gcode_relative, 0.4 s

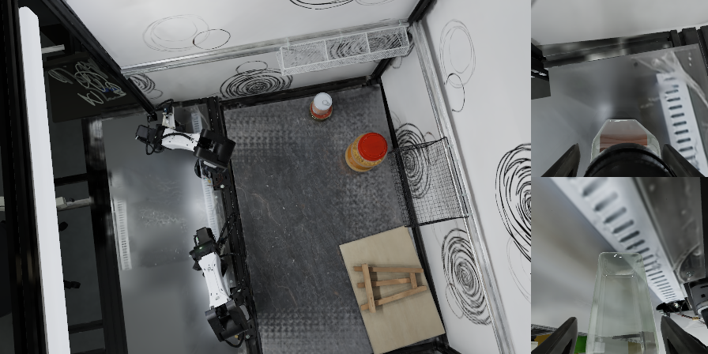R -96 -116 75, -22 -37 -90, 84 -54 1, 70. L -149 483 70, 11 53 -84, 98 -18 2, 70. Camera 139 -16 1537, 3 15 -99, 98 -18 0

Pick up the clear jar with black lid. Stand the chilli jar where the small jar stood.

T2 G91 G1 X0.3 Y0.0 Z-0.3 A0.0 B0.0 C0.0 S69.6
